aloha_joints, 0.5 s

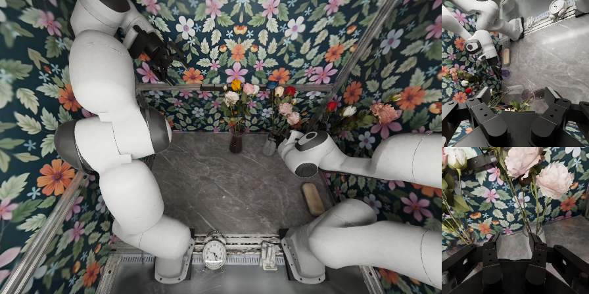R joints 35 -30 -25 -161 -137 154 107, 460 -214 297, 89 -1 -45, -15 -95 -27, 46. L joints -19 14 40 -67 -50 50 142, 492 240 604, -31 -64 -70, 0 74 -68, 85. Camera -91 84 916, 61 0 -79, 0 -100 0
[-0.326, 0.236, 0.703, -1.173, -0.880, 0.880, 2.470, 1.00, 0.606, -0.525, -0.437, -2.817, -2.394, 2.695, 1.863, 0.54]

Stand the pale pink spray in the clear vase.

[-0.326, 0.236, 0.703, -1.173, -0.880, 0.880, 2.470, 1.00, 0.547, -0.611, -0.396, -2.858, -2.419, 2.772, 1.821, 0.54]
